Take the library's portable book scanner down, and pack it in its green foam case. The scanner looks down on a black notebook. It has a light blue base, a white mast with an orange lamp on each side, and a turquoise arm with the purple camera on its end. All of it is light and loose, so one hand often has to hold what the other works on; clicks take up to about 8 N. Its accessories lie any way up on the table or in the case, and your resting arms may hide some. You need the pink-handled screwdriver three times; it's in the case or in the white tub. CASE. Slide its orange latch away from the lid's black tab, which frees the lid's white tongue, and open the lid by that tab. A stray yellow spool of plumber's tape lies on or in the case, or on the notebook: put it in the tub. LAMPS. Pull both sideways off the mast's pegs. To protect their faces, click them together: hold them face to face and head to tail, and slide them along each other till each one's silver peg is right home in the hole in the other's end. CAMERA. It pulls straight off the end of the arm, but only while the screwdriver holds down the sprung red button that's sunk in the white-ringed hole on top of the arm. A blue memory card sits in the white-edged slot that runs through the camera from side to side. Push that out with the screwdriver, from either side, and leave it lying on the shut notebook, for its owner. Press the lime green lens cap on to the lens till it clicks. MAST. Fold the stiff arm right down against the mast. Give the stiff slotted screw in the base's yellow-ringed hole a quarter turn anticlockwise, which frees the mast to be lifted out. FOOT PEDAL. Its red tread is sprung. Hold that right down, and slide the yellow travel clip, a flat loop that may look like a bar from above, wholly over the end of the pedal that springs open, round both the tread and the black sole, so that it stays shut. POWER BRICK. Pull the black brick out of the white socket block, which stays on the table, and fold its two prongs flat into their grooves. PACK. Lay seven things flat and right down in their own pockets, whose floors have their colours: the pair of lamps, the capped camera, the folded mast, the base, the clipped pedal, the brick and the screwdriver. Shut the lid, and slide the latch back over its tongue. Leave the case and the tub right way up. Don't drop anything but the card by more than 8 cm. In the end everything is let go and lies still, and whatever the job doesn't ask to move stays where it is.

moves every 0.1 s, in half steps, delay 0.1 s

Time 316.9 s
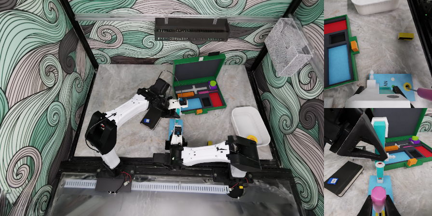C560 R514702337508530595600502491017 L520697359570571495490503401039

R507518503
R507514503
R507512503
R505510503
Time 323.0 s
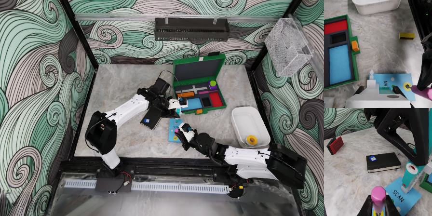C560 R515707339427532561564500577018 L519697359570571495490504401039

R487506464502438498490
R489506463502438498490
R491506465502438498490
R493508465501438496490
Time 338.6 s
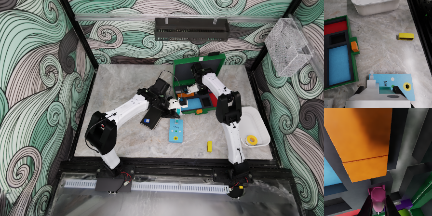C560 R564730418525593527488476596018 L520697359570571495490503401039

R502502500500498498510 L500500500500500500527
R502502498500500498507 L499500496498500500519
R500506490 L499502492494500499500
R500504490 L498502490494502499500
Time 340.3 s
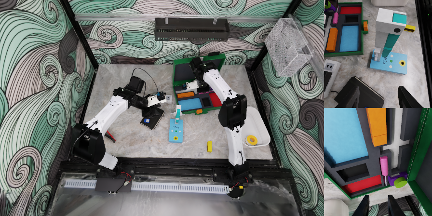C560 R559709408524593528498472596027 L495692361572569503507496400050

R467382463526522532500 L447512479478480490490
R468400471524516528500 L462508483482484491500
R469400467524518530500 L472508481480484490500
R471400463524520532500 L474510478475484488500
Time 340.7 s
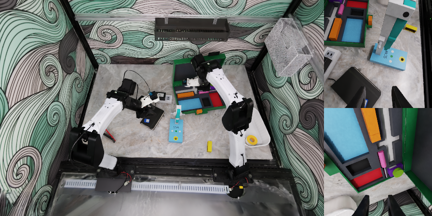C560 R557698403520592533509464593027 L487695361574567505517488402036

R472400458524522532500 L470514481473480489500
R471390453529524537509 L477516486470478489480
R470384451534526538509 L485518485466478490480
R476396458531524537505 L491514485470480489490
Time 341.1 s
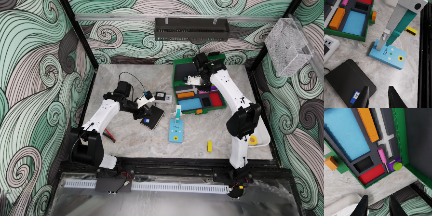C560 R555688396516591538521459589032 L483698361576565505527476407022

R474398458534526540500 L502524489464478491483
R475402454536528542500 L513532492458478492483
R477420464531524537500 L515528493466482492500
R477414464536524542500 L524534496462482493500
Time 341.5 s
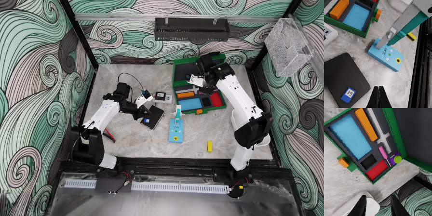C560 R555679387511589545536454581035 L482701361577564504536462415000

R479412461539528546500 L534536498458480494500
R480418449541532547506 L551546503452478495500
R480410447546534550506 L560552503448476495500
R481416451548536552500 L566552506449476497500
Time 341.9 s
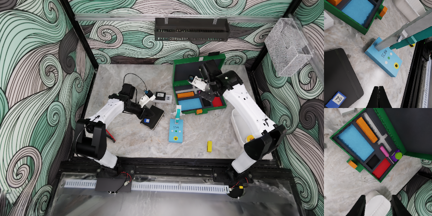C560 R554673377506585553551452571039 L488707362577563498543446428000

R483426454548536552500 L571552509449476499500
R485436476541530543500 L554536508461480499500
R482444481540528541500 L557528514467482500500
R481448483540528541500 L564524518470484502500
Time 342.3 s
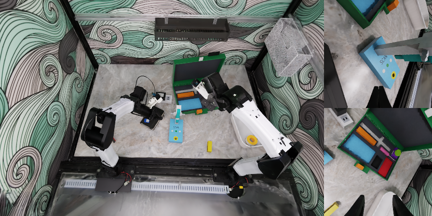C560 R553669367503577563566451557040 L497716362577563489549431447000

R481454477538526540500 L564526518472486501500
R480452471541528547505 L565536508478490502500
R478454468546534552505 L559538499486490501500
R470468459549536556500 L543524502494492499500
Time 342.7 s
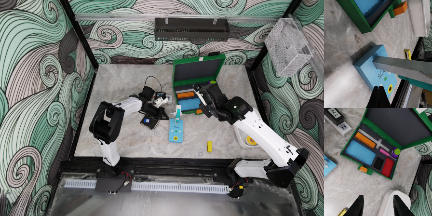C560 R551671361502571571576452545044 L507722363577562485553425460000

R464474458549538558500 L525512505500494500500
R457480465548540562500 L507508507500494502500
R452484470549542564500 L499508504501494504500
R465474488541536557500 L496510503
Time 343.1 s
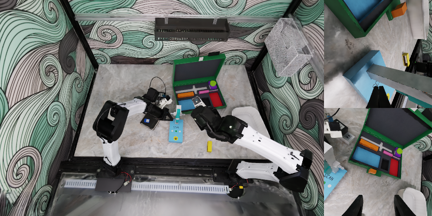C560 R545677350502560580585457530045 L512723363578561485552424461000

R462478491539536556500 L496510501
R451486491537534556500 L496510499
R444496486534530553500 L497508496
R439504487530526551500 L497506494
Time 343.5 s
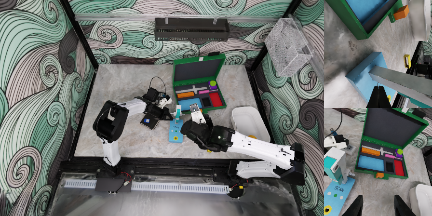C560 R538681346504548587593467514045 L512723364577562486553425462000

R437502491530528553500 L497504496
R429506491530526553500
R446496494525520546500
R445488500525518546500
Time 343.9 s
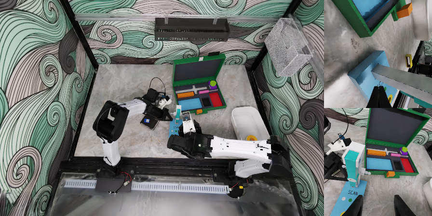C560 R529689343508541591597475503045 L511724364577563486554425462000

R442480505523516549500
R434486504523514545500
R438488504520512541500
R454478503517510537500
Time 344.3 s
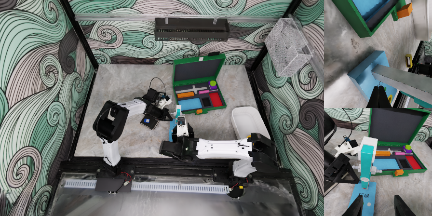C560 R522694343510536593599483496045 L511724364577562486554425462000

R468470514514508534500
R477466520514506530500
R482468526513504526500
R487474527510504521500
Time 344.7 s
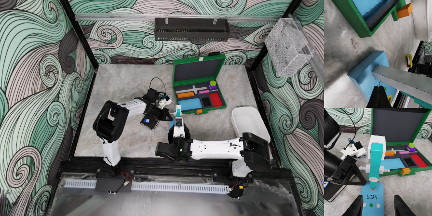C560 R518695343509533594599491494045 L511724364577562486554425462000

R491476528509504517500
R491474526509504517500
R490476524509502515500
R492478520507502515500
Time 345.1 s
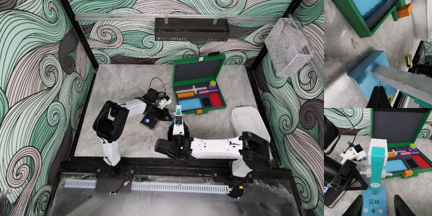C560 R518696346509532594599493492045 L511724364577562486554425462000

R493476516507502515500
R492474512507502515500
R491474508507502515500
R493474507507502515500
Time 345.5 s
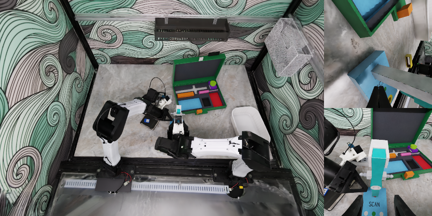C560 R517696348509532594599494492045 L511724364577562486554425462000

R493474507507502515500
R493474507507502513500
R495474507504502511500
R499476504504502509500
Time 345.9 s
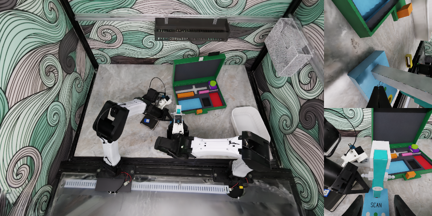C560 R517696348509531595600496492045 L511724364577562486554425462000

R498478502504502509500
R496480503503502507500
R496486503
R496492501
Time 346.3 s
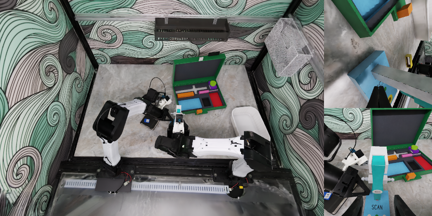C560 R517694349509530595600499491045 L511724364577562486554425462000

hold
hold
hold
hold
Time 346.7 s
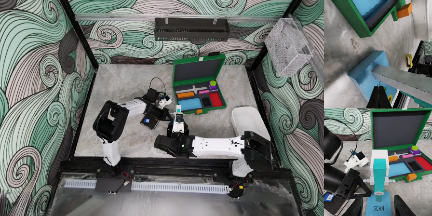C560 R516693349508530595600500491045 L511724364577562486554425462000

hold
hold
hold
R502510512504500499500 L500510500
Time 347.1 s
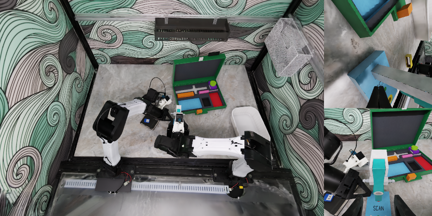C560 R517693349509530595600500491045 L511724364577562486554425462000

R502516522508502499500 L502518502
R504518522508502499500 L502518502500502498500
R502518522 L501524504
R500516520 L499530504
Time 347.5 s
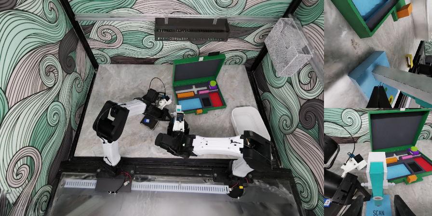C560 R517693351510527596599502489045 L511725364577562487554425461000

R500518522 L498536502
R501518516 L496532501
R498520513497496494500 L498530500
R496522513497496494500 L498528502
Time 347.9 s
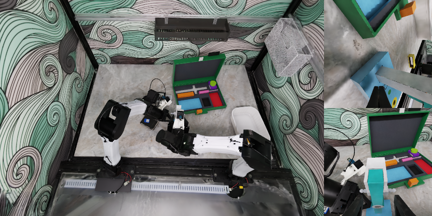C560 R518693354511525596599503488045 L512727364577562486553425460000

R499526516497496494500 L498530502
R499528516495496495500 L496534503
R496528511495494495500 L496528501
R493528505493494495500 L496524501
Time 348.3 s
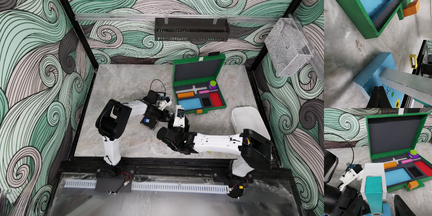C560 R518693357512524596599503487045 L512729364577562486553425460000

R492530501493492495500 L496518501
R492530500493494495500 L496516501
R492530500493494495500 L496518501
R494530499493494495500 L496518501
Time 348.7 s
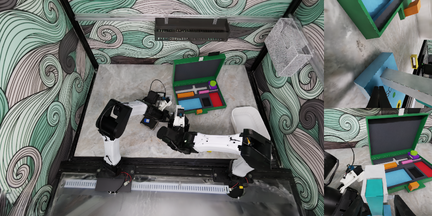C560 R518693357512524596599503487045 L512730364577562487553425460000

R494528499493494495500 L496516499
R496518501495496497500 L496516499
R496508501 L496516499
L496514499499498506500
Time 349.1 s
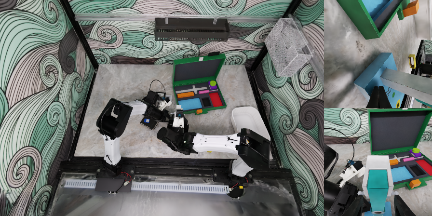C560 R518696357510527596599500490045 L512730364579559485550423461000

L496514499499498506500
L496514499499498506500
L496514499499498506500
L496512499499498506500
L496512499499498506500
L494512499499498506500
L494512501499498506500
L494512501499498506500
L494512499499498506500
L494512499499498506500
R502500500500500500462 L494512501499498506500
